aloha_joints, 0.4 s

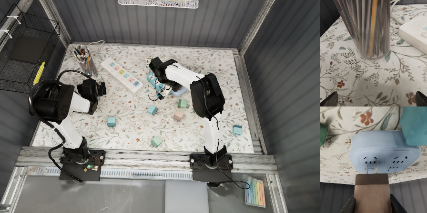R joints 35 119 93 -59 38 -97, 392 -148 89, 39 -46 -79, 75 66 -1, 39. L joints -5 100 25 47 -22 -2, 394 333 49, 84 31 -44, 26 -95 -16, 95. Camera -190 -47 900, 47 0 -88, 3 -100 2
[-0.085, 1.749, 0.440, 0.815, -0.389, -0.033, 1.00, 0.613, 2.084, 1.621, -1.031, 0.662, -1.689, 0.42]

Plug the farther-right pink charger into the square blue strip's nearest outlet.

[-0.085, 1.749, 0.440, 0.815, -0.389, -0.033, 1.00, 0.607, 2.083, 1.614, -1.026, 0.660, -1.688, 0.30]
